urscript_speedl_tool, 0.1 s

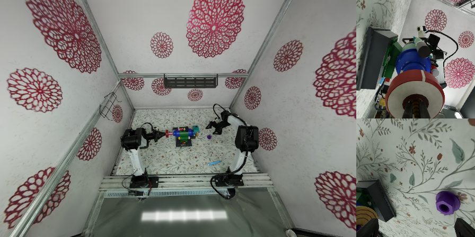R 294 796 529, -55 83 9, 79 56 -26, 83. L -123 773 479, 98 -1 19, -7 -94 34, 7. Camera 878, 0 76 65, 100 0 0

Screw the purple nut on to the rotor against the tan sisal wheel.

speedl(in_tool([0.019, 0.022, -0.003, -0.41, -0.03, 1.01]), a=5) # right
rq_move(28) # right
speedl(in_tool([0.000, 0.000, 0.000, 0.00, 0.00, 0.00]), a=5) # left
rq_move(255) # left
